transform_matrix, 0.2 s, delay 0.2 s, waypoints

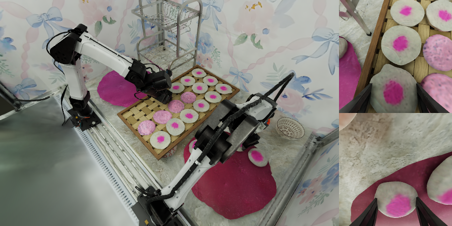R 438 -330 26, -1 -5 -100, -31 -95 5, 66. L 348 76 79, 61 11 -78, 17 -99 0, 76. Camera -20 -375 672, 41 46 -79, 74 -67 0
right matrix: 0.952 -0.305 -0.006 0.438 -0.305 -0.951 -0.048 -0.330 0.009 0.048 -0.999 0.026; gripper: 0.066
left matrix: 0.772 0.170 0.613 0.348 0.132 -0.985 0.108 0.076 0.622 -0.002 -0.783 0.079; gripper: 0.076

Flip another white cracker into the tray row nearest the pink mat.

right matrix: 0.952 -0.304 -0.014 0.438 -0.305 -0.951 -0.047 -0.330 0.001 0.049 -0.999 0.036; gripper: 0.053
left matrix: 0.771 0.170 0.613 0.341 0.129 -0.985 0.111 0.074 0.623 -0.007 -0.782 0.089; gripper: 0.077
